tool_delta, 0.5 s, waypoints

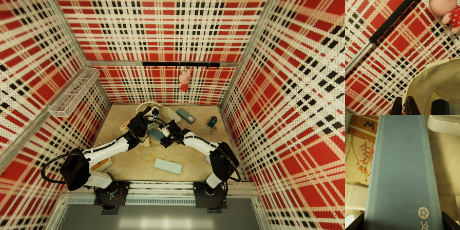R -44 775 408, -48 83 29, 66 13 74, 74. L -146 557 519, 15 -7 99, 71 71 -6, 5. Camera 895, 1 77 64, 100 -1 0

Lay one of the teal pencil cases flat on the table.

R462522410509518491459 L499509499497500501495
